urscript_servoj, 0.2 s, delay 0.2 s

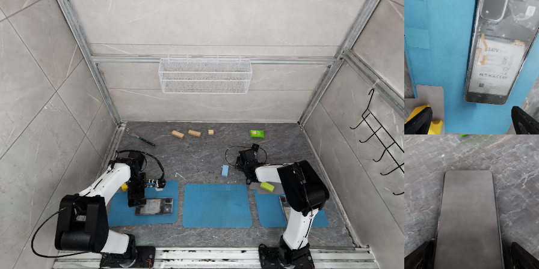R joints 20 108 50 7 26 29, 427 -229 15, 67 -22 -71, -31 -95 1, 92. L joints -3 82 51 -60 0 76, 225 293 63, -2 -1 -100, -98 -20 2, 92. Camera -133 31 891, 66 -1 -75, 1 -100 1
servoj([0.3547, 1.8850, 0.8662, 0.1139, 0.4486, 0.5021]) # right
rq_move(2) # right
servoj([-0.0599, 1.4281, 0.8825, -1.0405, -0.0003, 1.3271]) # left
rq_move(1) # left

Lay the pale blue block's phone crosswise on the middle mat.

servoj([0.3552, 1.8834, 0.8668, 0.1127, 0.4349, 0.5030]) # right
rq_move(0) # right
servoj([-0.1877, 1.3813, 0.8181, -1.0046, -0.0023, 1.2742]) # left
rq_move(0) # left
